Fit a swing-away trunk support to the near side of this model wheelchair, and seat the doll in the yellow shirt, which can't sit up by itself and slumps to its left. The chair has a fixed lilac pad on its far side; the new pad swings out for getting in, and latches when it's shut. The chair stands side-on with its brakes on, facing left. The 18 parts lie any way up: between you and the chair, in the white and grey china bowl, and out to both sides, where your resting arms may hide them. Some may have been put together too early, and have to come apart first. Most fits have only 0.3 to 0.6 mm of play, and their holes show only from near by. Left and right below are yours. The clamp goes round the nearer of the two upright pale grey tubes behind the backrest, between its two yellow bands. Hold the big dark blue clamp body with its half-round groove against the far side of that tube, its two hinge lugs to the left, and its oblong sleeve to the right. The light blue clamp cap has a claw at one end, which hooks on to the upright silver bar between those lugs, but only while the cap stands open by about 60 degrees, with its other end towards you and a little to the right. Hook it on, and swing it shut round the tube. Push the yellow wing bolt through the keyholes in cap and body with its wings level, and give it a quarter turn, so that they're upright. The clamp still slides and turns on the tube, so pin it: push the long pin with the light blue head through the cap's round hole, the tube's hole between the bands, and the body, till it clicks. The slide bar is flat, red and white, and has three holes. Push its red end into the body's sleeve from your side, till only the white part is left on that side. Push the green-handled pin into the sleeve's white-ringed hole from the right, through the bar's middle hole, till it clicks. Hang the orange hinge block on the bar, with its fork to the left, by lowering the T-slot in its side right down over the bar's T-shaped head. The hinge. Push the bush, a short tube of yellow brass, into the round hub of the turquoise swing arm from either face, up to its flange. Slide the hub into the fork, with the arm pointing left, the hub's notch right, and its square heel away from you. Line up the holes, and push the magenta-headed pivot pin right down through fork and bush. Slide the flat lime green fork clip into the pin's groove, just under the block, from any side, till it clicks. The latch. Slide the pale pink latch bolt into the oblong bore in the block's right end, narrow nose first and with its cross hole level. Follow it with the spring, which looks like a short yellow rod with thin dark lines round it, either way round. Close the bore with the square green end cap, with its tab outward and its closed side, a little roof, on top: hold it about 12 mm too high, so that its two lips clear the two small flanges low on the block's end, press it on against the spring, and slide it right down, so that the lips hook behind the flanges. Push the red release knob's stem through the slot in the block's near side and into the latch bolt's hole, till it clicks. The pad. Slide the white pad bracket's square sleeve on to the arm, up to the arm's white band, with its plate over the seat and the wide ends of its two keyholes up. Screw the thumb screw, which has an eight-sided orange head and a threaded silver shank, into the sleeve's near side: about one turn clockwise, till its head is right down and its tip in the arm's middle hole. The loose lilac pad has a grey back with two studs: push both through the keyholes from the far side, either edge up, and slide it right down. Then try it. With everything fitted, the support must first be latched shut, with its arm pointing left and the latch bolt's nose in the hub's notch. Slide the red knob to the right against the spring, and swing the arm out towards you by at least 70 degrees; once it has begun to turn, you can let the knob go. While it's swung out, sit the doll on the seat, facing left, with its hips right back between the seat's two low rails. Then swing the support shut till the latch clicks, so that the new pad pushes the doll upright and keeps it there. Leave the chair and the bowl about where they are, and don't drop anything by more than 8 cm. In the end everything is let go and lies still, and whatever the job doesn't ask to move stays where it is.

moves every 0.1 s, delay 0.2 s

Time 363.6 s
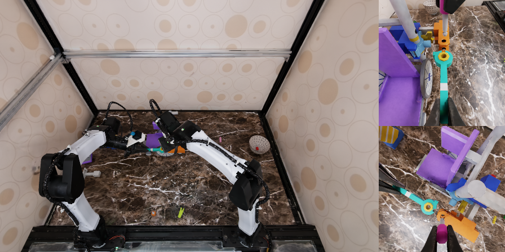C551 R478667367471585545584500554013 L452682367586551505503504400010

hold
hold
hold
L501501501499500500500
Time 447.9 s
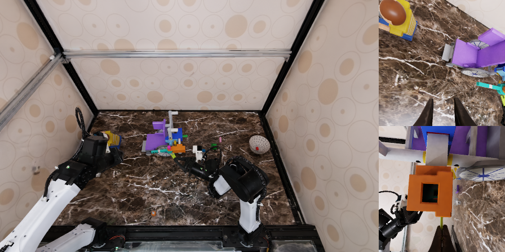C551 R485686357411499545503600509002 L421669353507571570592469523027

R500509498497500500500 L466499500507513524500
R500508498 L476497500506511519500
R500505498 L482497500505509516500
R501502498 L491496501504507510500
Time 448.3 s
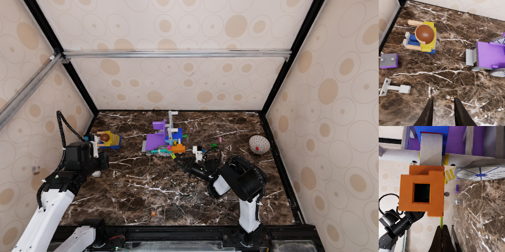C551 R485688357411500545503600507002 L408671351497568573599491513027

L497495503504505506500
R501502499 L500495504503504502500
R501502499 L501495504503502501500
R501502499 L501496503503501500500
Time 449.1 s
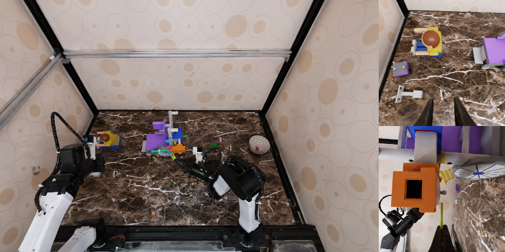C551 R485688357411500545503600506002 L405670351496566575600500506027

hold
hold
hold
hold
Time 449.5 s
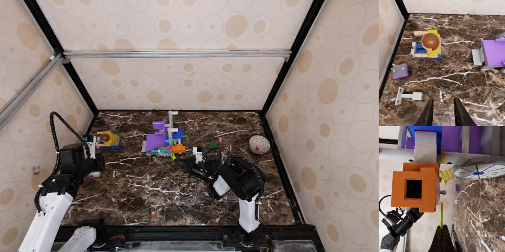C551 R485688357411500545503600506002 L405670352496565576600500506027

R500500502499500501500
R500500504498501501500
R498500506
R497499507
R497499507
R498499506
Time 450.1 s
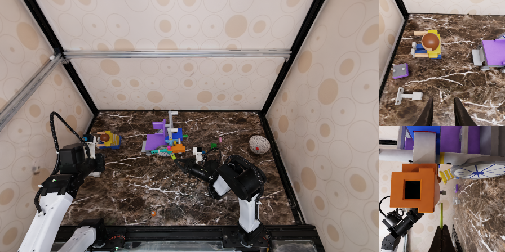C551 R485689357411500545502600505002 L405670352496565576600500506027

R498500505
R498501505
R498501505
R499501504
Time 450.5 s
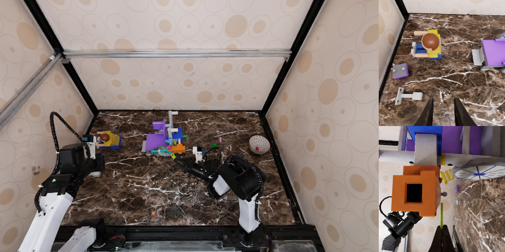C551 R484688357411499545502600505002 L405670352496565576600500506027

R500501502
hold
hold
hold
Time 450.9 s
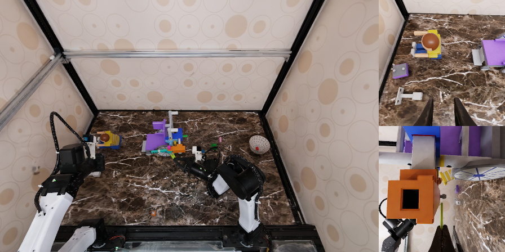C551 R484688358411500546502600505002 L405670352496565576600500506027

hold
R499499501
R499499502
R499500502
R499500502
hold
R499500501
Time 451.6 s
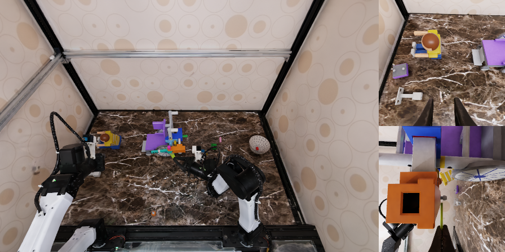C551 R484688359411499546502600505002 L405670352496565576600500506027

hold
R499500501
hold
hold
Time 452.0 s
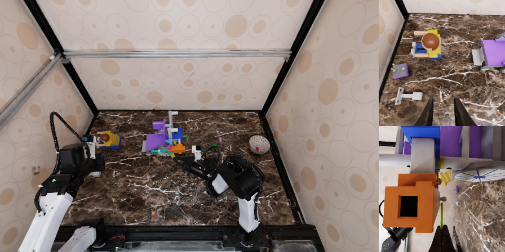C551 R483688359411500546502600505002 L405670352496565576600500506027

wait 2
R500500501
R499499503
R499498503
R499497501
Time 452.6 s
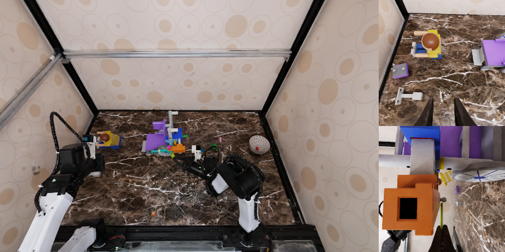C551 R483688359411500546502600505002 L405670352496565576600500506027

hold
R500498499
R500497499
R500496499
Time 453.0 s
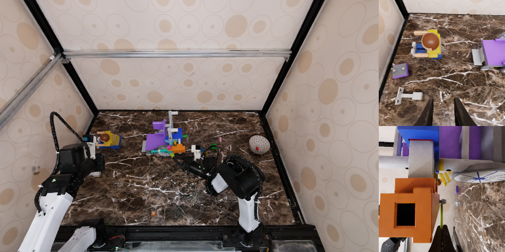C551 R483689360411500546502600504002 L405670352496565576600500506027

R500496500
R501496500
R500496500
R500496499
R500496499
R500496499
R500497499
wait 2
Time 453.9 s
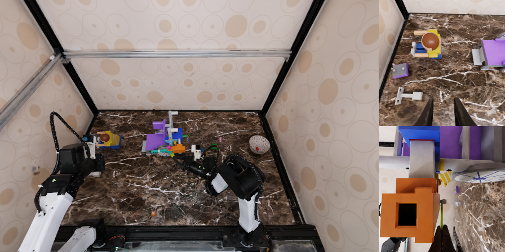C551 R483688360411500546502600504002 L405670352496565576600500506027

hold
R501500501501499501500
R501500503
R500499504
R499499504
R497499504
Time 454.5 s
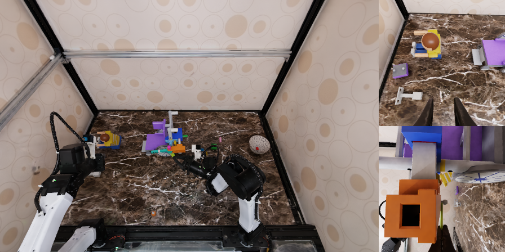C551 R483688360411500546502600504002 L405670352496565576600500506027

R497500505
R497500506
R497500506
R498501505
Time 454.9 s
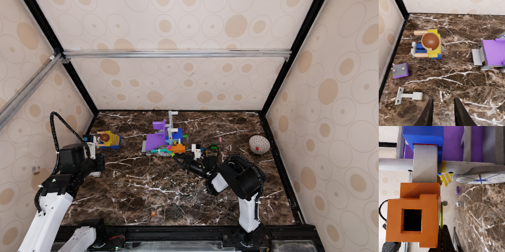C551 R483687361411500545502600504002 L405670352496565576600500506027

R498501504
R498501504
R498501504
R498501504
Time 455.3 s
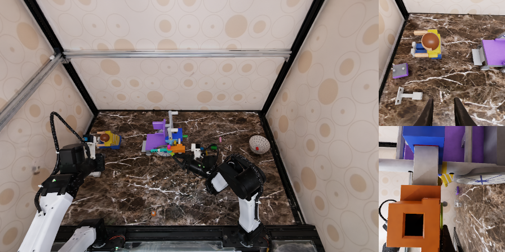C551 R483687361411500545502600504002 L405670352496565576600500506027

R499501503
hold
hold
hold
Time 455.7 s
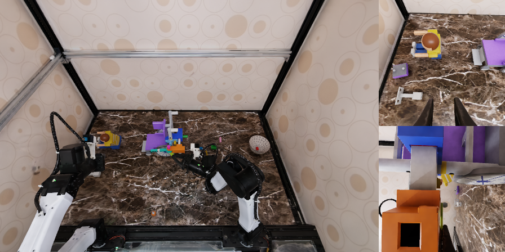C551 R482688361410499544502600505002 L405670352496565576600500506027

hold
hold
R498500500500503502500
R495500499499504503500
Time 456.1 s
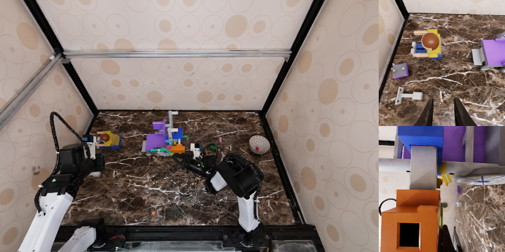C551 R482688361410499544501600505002 L405670352496565576600500506027

R494499500499504503500
R496499502499504501500
R497499503
R496499504
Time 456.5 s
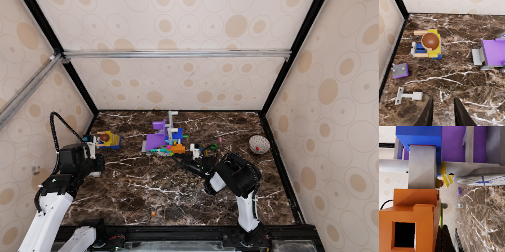C551 R481688362411497546499600505002 L405670352496565576600500506027

R497499506500503500500
R498498508500504501500
R500497508500504501500
R501496508501505501500
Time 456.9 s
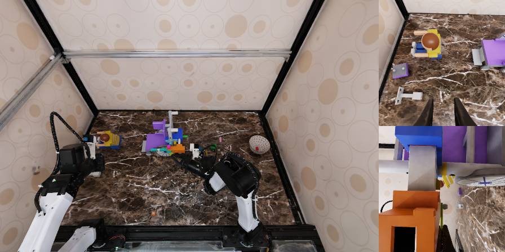C551 R481687362412497546499600505002 L405670352496565576600500506027

R500497505501504500500
R500497505501503500500
R499498502500502500500
R498500500
R497501497500500499500
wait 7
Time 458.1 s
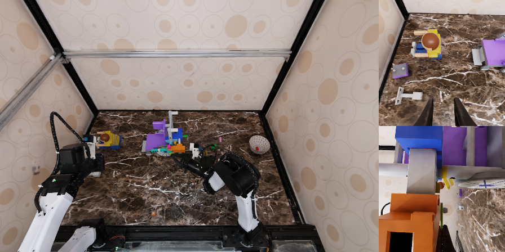C551 R480687363412496548499600505002 L405670352496565576600500506027

hold
hold
hold
R500500499500500500514
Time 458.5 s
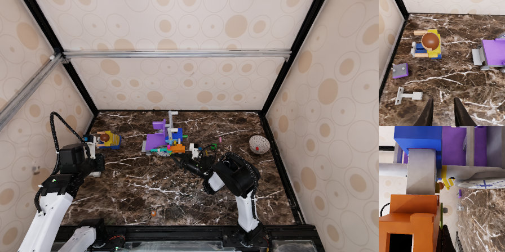C551 R480688363412497548499600505002 L405670352496565576600500506027

R500500499499500500508
hold
hold
hold
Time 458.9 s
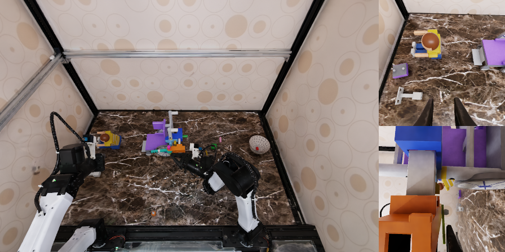C551 R480688363413497549499600505011 L405670352496565576600500506027

hold
hold
hold
hold
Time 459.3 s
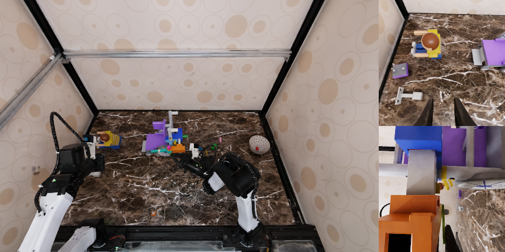C551 R480687363413497549499600505009 L405670352496565576600500506027

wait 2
R511501493
R522501487
R540499491502506494505
R551493500506511488505
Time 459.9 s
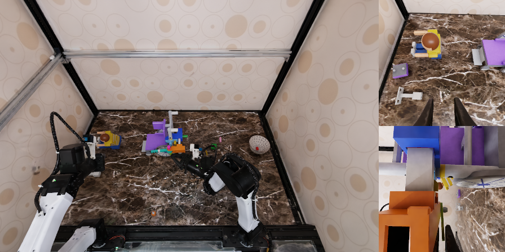C551 R482689360412500548501600502009 L405670352496565576600500506027

R562497508510518477509
R567506511512522468507
R569526513509523458508
R572542515504524450505
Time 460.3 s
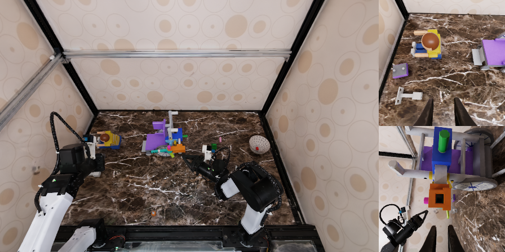C551 R500682360421504561514598511019 L405670352496565576600500506027

R570550522499522445500
R569553525495520442500
R564549537492516440500
R560539546491512440500
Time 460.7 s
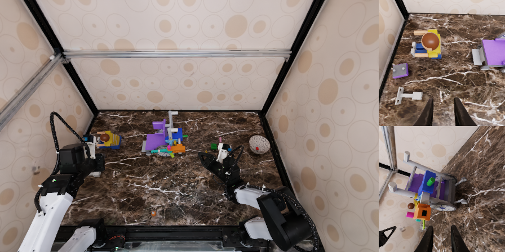C551 R520689366445529579557581509024 L405670352496565576600500506027

R556534552489508442500
R554536551485505444500
R551537544483502450500
R548535538483501455500
